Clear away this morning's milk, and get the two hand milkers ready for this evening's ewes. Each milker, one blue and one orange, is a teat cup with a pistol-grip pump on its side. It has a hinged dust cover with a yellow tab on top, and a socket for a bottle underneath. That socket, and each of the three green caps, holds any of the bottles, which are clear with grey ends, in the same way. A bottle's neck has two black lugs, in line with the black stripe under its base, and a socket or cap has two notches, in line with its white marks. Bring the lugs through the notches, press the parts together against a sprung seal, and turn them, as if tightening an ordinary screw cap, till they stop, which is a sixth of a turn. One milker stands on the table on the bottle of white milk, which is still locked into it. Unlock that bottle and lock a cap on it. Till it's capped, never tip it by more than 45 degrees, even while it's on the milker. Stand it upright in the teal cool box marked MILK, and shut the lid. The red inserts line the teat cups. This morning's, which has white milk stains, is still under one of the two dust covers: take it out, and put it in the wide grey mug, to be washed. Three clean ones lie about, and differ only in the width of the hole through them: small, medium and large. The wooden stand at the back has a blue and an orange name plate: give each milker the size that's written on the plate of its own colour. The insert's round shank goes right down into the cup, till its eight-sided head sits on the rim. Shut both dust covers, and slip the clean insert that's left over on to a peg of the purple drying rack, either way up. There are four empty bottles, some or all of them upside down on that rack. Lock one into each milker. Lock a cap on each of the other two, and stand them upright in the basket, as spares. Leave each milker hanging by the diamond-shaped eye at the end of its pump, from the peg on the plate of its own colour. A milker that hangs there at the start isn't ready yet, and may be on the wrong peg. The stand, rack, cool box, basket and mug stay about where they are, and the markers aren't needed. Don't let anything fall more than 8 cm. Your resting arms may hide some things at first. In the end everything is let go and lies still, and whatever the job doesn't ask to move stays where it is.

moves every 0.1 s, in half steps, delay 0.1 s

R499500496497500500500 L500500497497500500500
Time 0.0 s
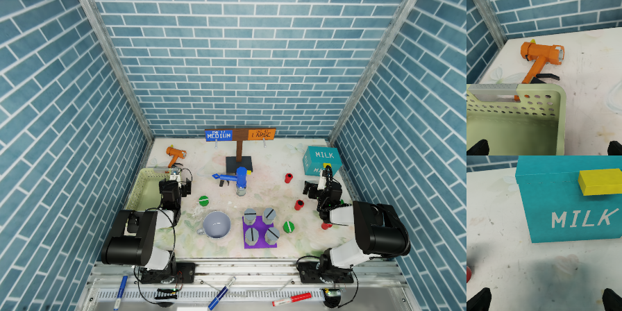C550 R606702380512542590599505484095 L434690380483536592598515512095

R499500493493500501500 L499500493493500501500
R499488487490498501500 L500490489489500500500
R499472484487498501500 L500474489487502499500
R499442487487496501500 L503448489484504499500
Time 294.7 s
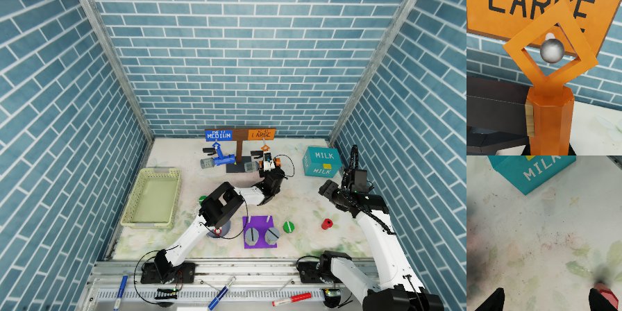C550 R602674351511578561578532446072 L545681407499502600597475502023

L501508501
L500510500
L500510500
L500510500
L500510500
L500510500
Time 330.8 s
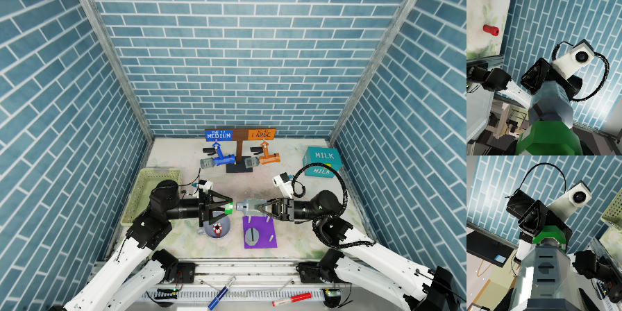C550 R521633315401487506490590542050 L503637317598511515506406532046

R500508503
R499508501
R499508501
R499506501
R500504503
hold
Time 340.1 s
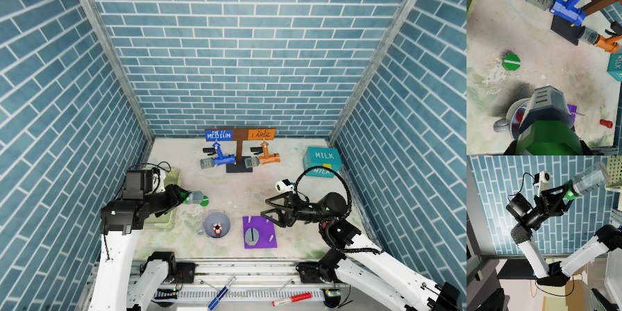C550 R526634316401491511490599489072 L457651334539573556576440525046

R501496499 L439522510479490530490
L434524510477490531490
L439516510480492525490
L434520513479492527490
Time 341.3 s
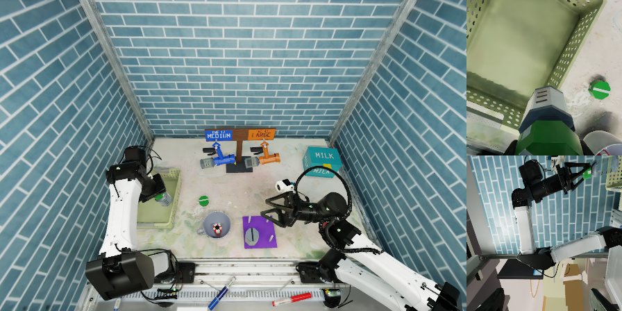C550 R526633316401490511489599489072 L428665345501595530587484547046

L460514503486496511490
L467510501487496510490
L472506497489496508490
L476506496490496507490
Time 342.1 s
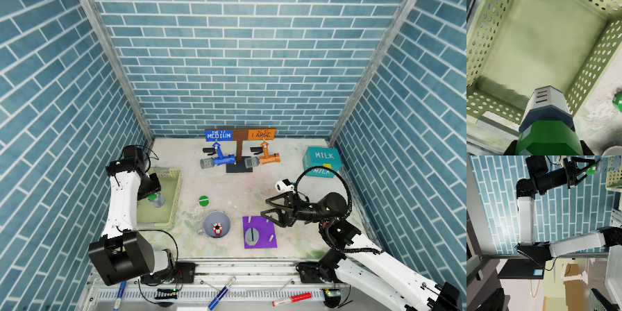C550 R526633316401490511489599489072 L420670348494597523587493549046

L490502490490496501490
L492498489492496503490
L493498487493496501490
L493498487493496501490
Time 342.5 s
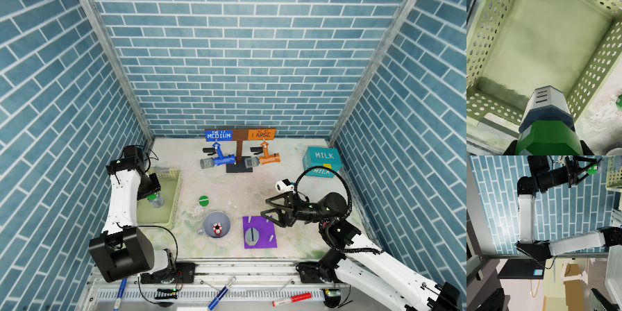C550 R526633316401490511489599489072 L419671348494597522587494549046

L494498489493496501490
L494498489493496501490
L497500489494496500490
L500502489494498500490
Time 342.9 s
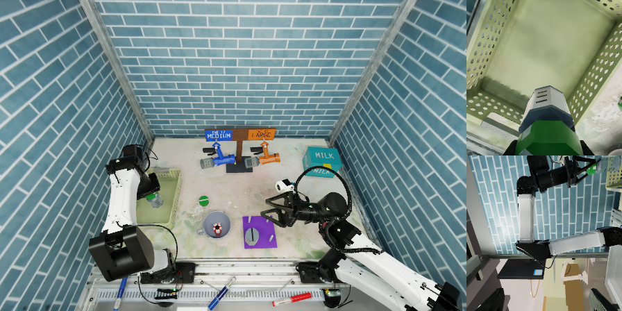C550 R526633316401490511489599489072 L419671348493598521587496549046

L503502492
L501500496
hold
hold
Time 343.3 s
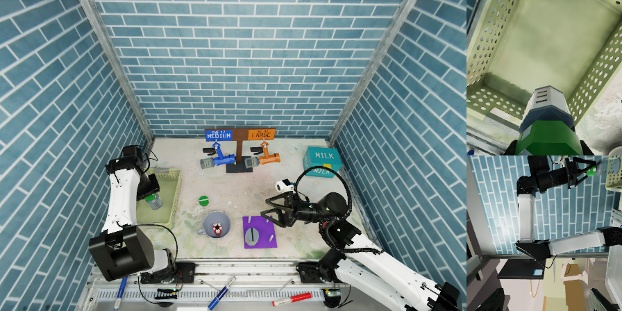C550 R526633316401490511489599489072 L418671346493598518587497550046

hold
hold
L501504510503498500490
L503510517
L501528524506500500490
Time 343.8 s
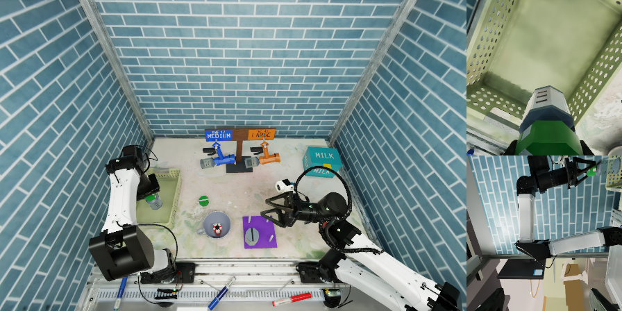C550 R526633316401490511489599489072 L418671347493598518586497551046

L499546527507500501490
L500572523507500501490
L503584514
L501564513
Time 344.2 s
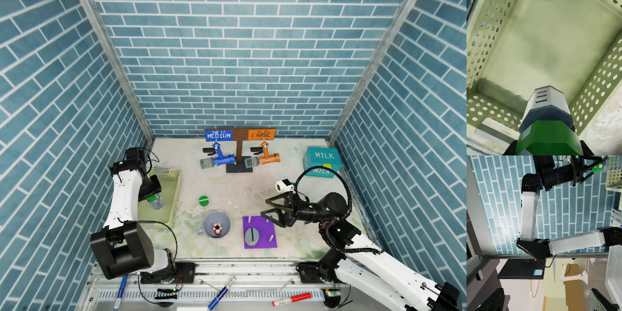C550 R526633316401490511489599489072 L418678348492598519586497551046

L500552514507502501490
L500546514507502501490
L501550507
L503546503
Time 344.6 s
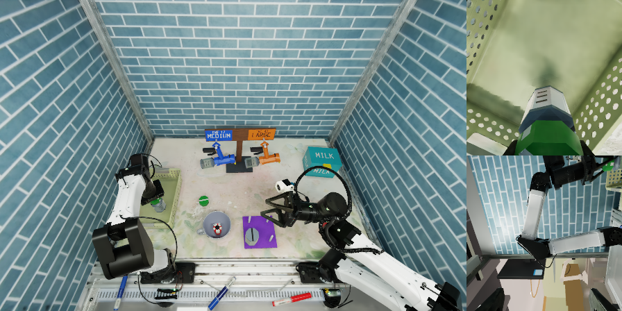C550 R526633316401490511489599489072 L418686349492598520586496552046

L503538503
L504534501500502500490
L504532499
L506532497
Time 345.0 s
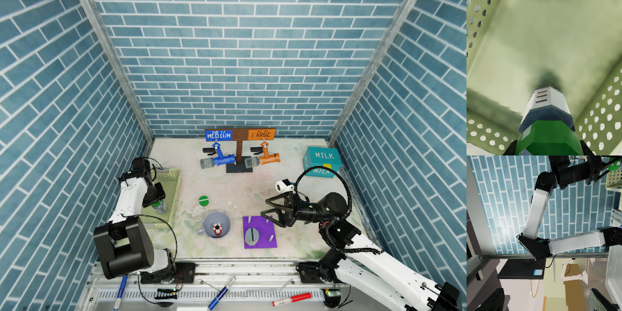C550 R526633316401490511489599489072 L418690349492598520586496552046

L506530494
L506528494496502499490
L507528493
L506524494
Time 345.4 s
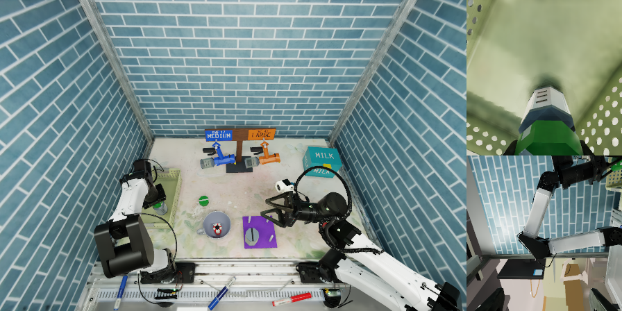C550 R526633316401490511489599489072 L418692349492598519586496552046

L506520494
L506516494
L506514494
L506514494
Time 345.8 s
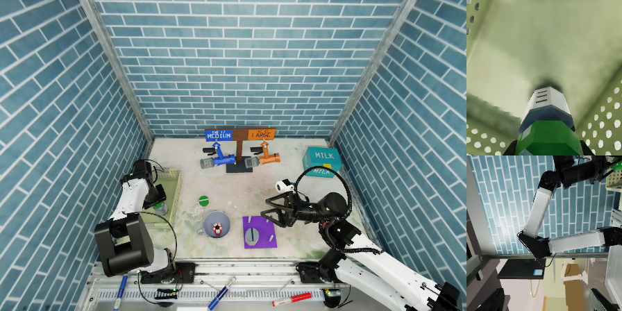C550 R526633316401490511489599489072 L418693349492598519586497552046

L506512494
L503506497
hold
hold
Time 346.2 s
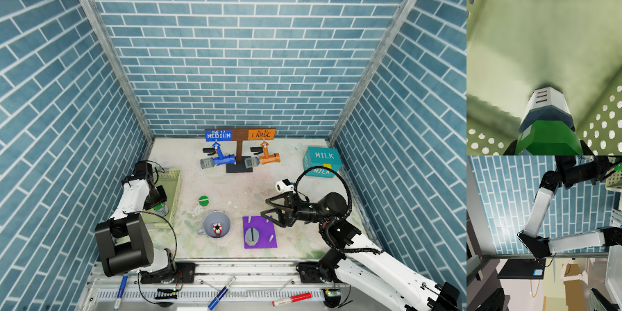C550 R526633316401490511489599489072 L419695348493598518586497551046

hold
hold
hold
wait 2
R499514501508500492500 L501500499500500500523
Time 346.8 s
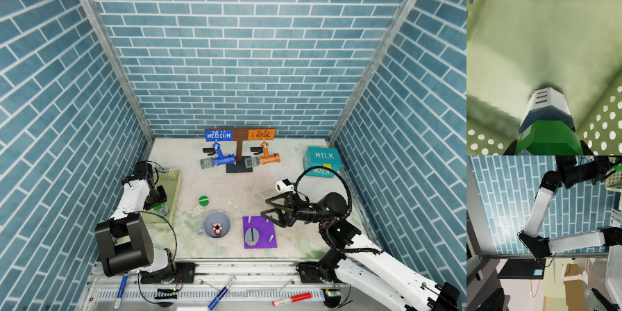C550 R526633316401490511489599489072 L419695348493598518586497551046

R499528501518502484500 L501500499500500500523
R499544501527502473500 L501500499500500500521
R500552500533502467500
R501552499537500463500 L501492496499500499500
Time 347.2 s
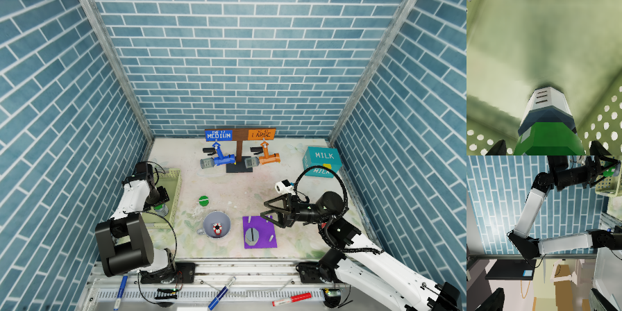C550 R526639317401497511497600496072 L419696348493598518586497551068

R501548496542500463500 L504488490
R503546494544500462500 L507468484494500497500
R504550493542502460500 L508450480494498497500
R506550494542502460500 L518426487497498497500
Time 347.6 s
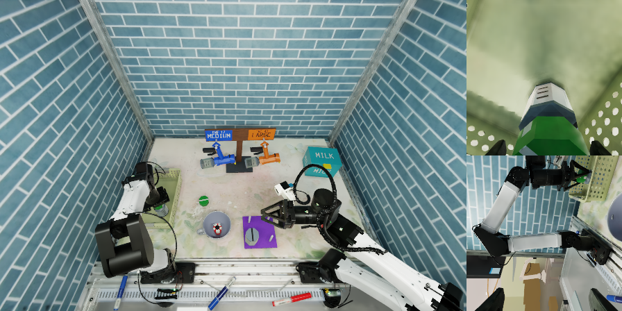C550 R525647315401513511514598513072 L419695347493598516586497551068

R507548496544504459500 L528410494504500499500
R510542499542504463500 L551420506507504496500
R510536501541504465500 L566436513508508494500
R510526504535504470500 L565456514504508493500
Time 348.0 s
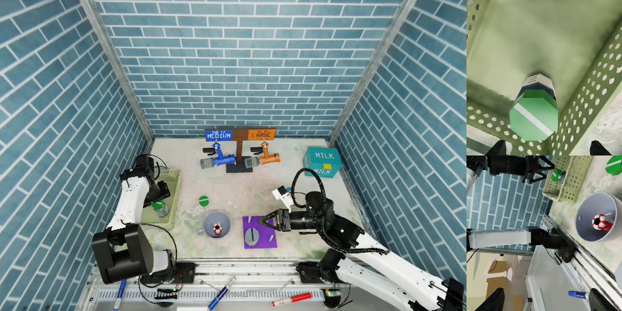C550 R525657313405529514531590530072 L424683348494598520588496548068

R508522506533504473500 L568476520503510492500
R508518506531504475500 L571488528501510493500
R507520507531504475500 L578498535500512492500
R507518507531504475500 L579514540497512492500
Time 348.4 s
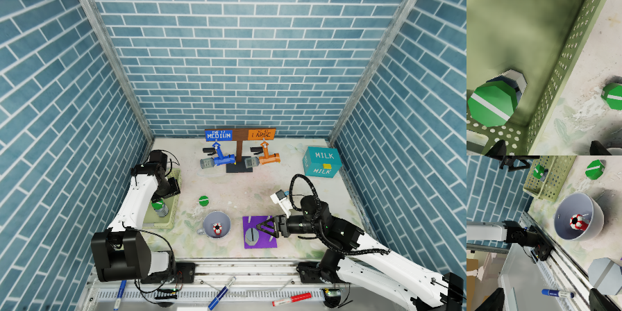C550 R526663312410539518543580541072 L436680351498598522592493539068

R507518510531504475500 L574524542496510493500
R508518511531504475500 L574528542496508493500
R508518511531504475500 L574534542493508493500
R508516511531504475500 L572538541493506493500
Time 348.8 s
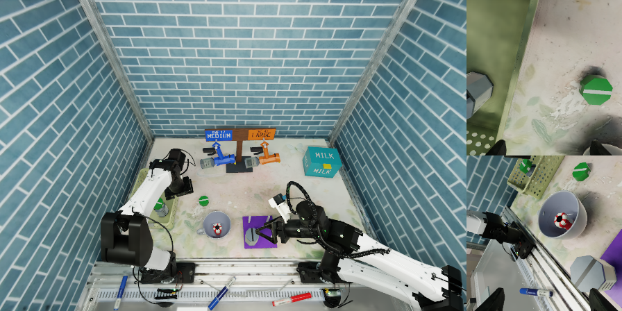C550 R526668311415547523552569551072 L448686355501599517595494530068

R508520511530506473500 L569542538492506494500
R508522511531506472500 L568548531489504497500
R508524514533506470500 L568552528487504499500
R510520516528508475500 L557546523487504499500
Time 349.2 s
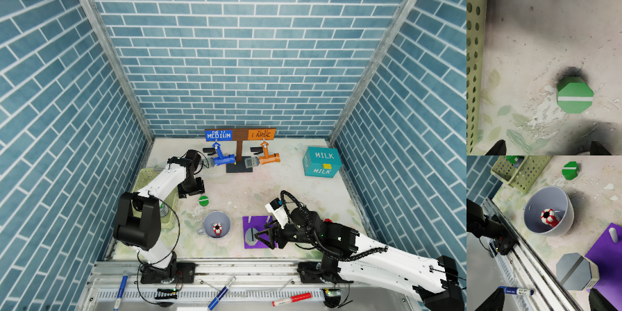C550 R526673310421554528558555560072 L459695359502600509597495525068

R510526516531508472500 L542536517490502499500
R510532513537508469500 L533526513492500500500
R511540508538506465500 L521512510
R514544511541508465500 L514504508
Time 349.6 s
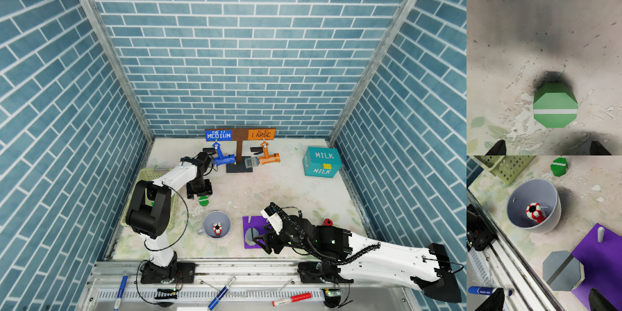C550 R526679309428560535564537567072 L465702361502600504598497521068

R517532517533510473500 L506498506
R514526514527508479500 L503498506
R508516511523508483500 L504498504
R506518506520504483500 L504498504
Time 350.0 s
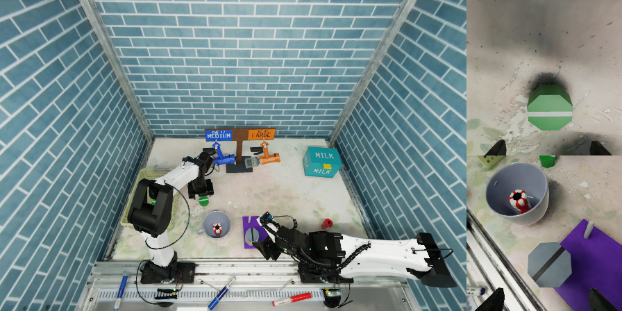C550 R527685309437564544568519571072 L466702361502600503598498521068

R506518503517502486500 L503498503
R507510507514504492500
R504508504513504493500 L500502494
R501508501510502493500 L499502496
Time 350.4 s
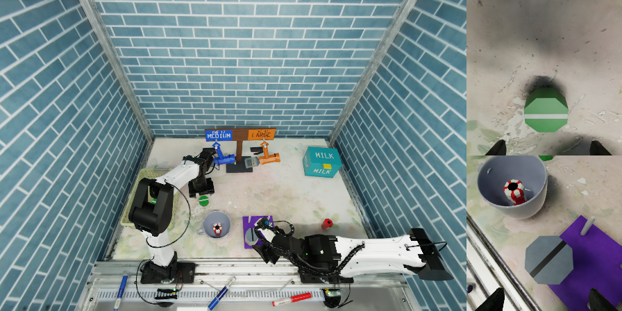C550 R527689307441566546568510573072 L467702362502600503597497523068

R501510499508500492500
R504508501508502494500
R504504504507502496500
R504502507506504497500
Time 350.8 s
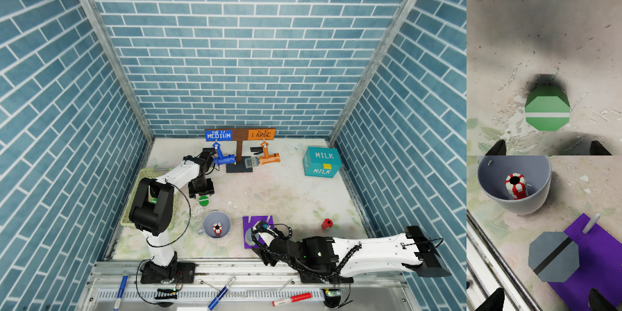C550 R527690306442567547567507574072 L467702362502600502597498523068

R504500510506504497500
R504498510506504497500
R504498510507504499500
R504498507504504499500
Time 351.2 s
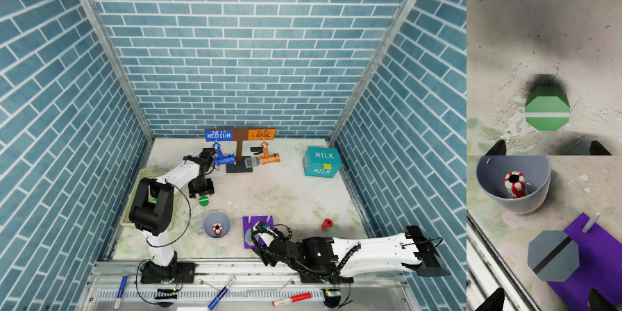C550 R527691306442567547567506574072 L467702362502600502597498523068

R501498504
hold
hold
hold
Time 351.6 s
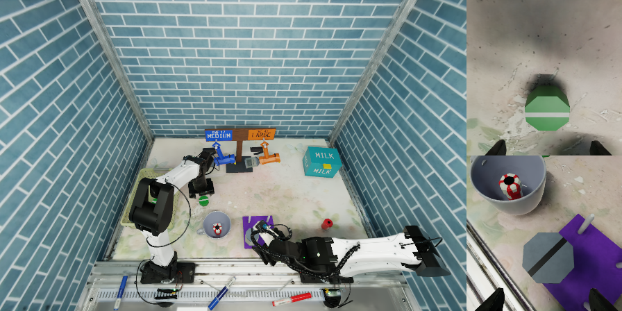C550 R527691307443566549568504573072 L467702362502600502597498523068

hold
R490500504500500503500 L501508504503500497500
R482502510500498506500 L501516510506500497500
R473512518500500506500 L501536510
R469522523500500506500 L501554504
R475522517 L500552497
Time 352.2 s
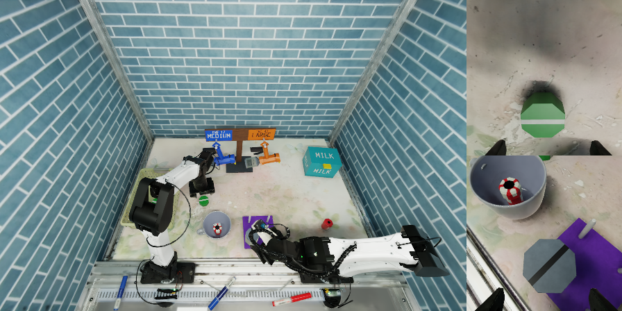C550 R525692309443565551569503572072 L468704364503600505597496523068

R477522511499496504500 L499548496
R477516508497496506500 L499540496
R479518510497496506500 L497538494500500500500
R484516507496496504500 L497534492
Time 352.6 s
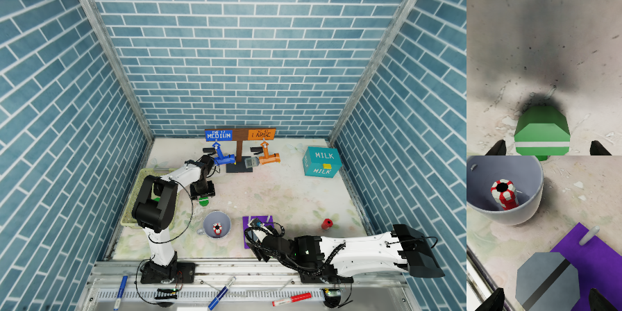C550 R523695312444565552570503572072 L468710363503600505597496523068

R487516504496496504500 L499528493
R487514504497496503500 L497524492
R489520506 L496524487497500503500
R490520504 L494524486
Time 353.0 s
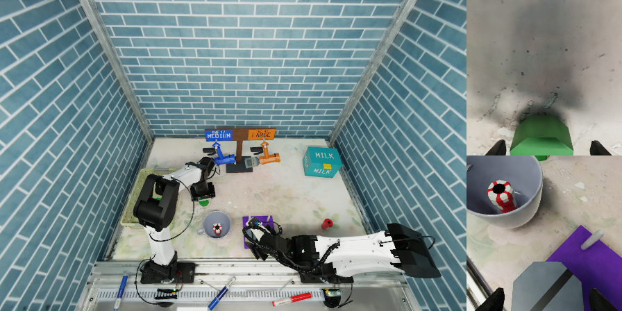C550 R521697313444564552570503572072 L468713364503600505597496523068

R493518504494496500500 L494522486
R494516503494496500500 L494518486
R494510500 L494514489
R494508497 L494514489
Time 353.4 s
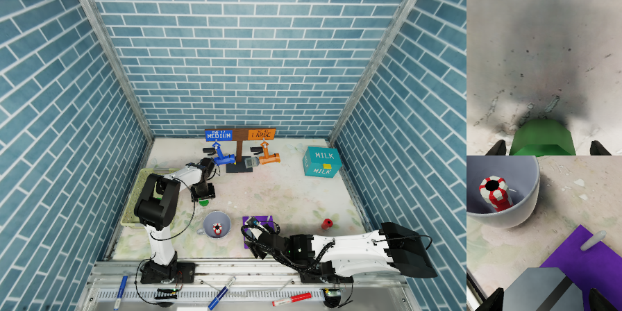C550 R521699315445565552570502571072 L467714363503600504597496523068

R496506496 L493512487
R496506496 L493512487
R497506497 L494510489
R497506497 L497506494
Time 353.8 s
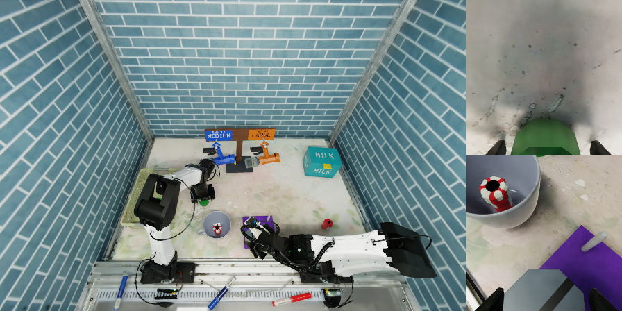C550 R520699315445565552570503572072 L467715362503600503597497523068

R499506496
R500506497
hold
hold
